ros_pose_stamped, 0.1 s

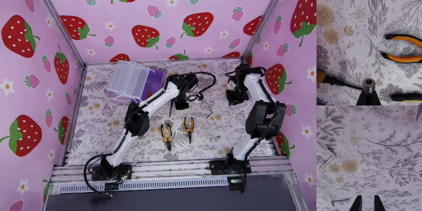R 310 -353 117, -2 0 -100, 0 -100 0, 16. L 315 -81 100, 5 -16 -99, -100 -8 -4, 6. Camera -166 48 971, 50 0 -87, -4 -100 -3
right_pose: {position: {x: 0.3101, y: -0.3528, z: 0.1167}, orientation: {x: -1.000, y: -0.001, z: 0.010, w: 0.002}}
right_gripper: {position: 0.0156}
left_pose: {position: {x: 0.3146, y: -0.0811, z: 0.1000}, orientation: {x: 0.730, y: -0.678, z: 0.070, w: 0.041}}
left_gripper: {position: 0.0062}

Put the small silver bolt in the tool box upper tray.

right_pose: {position: {x: 0.3103, y: -0.3528, z: 0.1168}, orientation: {x: -1.000, y: -0.001, z: 0.010, w: 0.001}}
right_gripper: {position: 0.0154}
left_pose: {position: {x: 0.3156, y: -0.0821, z: 0.1041}, orientation: {x: 0.730, y: -0.678, z: 0.080, w: 0.043}}
left_gripper: {position: 0.0000}
